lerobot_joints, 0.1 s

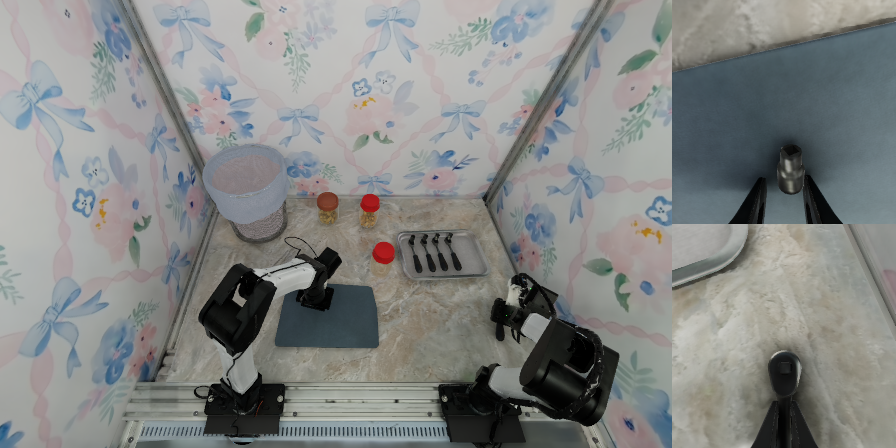R joints -37 77 23 -3 -11 -15, 244 -452 22, 53 -18 -83, -32 -95 0, 10. L joints -34 103 60 -43 -2 -20, 259 131 18, 4 -1 -100, -25 -97 0, 26. Camera -117 74 901, 63 0 -78, 0 -100 1
{"right_j1.pos": -37.3, "right_j2.pos": 76.7, "right_j3.pos": 22.7, "right_j4.pos": -2.8, "right_j5.pos": -10.5, "right_j6.pos": -15.1, "right_grip.pos": 10, "left_j1.pos": -34.1, "left_j2.pos": 103.1, "left_j3.pos": 59.9, "left_j4.pos": -43.5, "left_j5.pos": -1.6, "left_j6.pos": -20.1, "left_grip.pos": 28}

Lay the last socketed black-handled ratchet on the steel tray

{"right_j1.pos": -37.3, "right_j2.pos": 76.7, "right_j3.pos": 22.7, "right_j4.pos": -2.8, "right_j5.pos": -10.5, "right_j6.pos": -15.1, "right_grip.pos": 0, "left_j1.pos": -34.6, "left_j2.pos": 102.5, "left_j3.pos": 59.6, "left_j4.pos": -41.1, "left_j5.pos": -3.1, "left_j6.pos": -20.9, "left_grip.pos": 27}
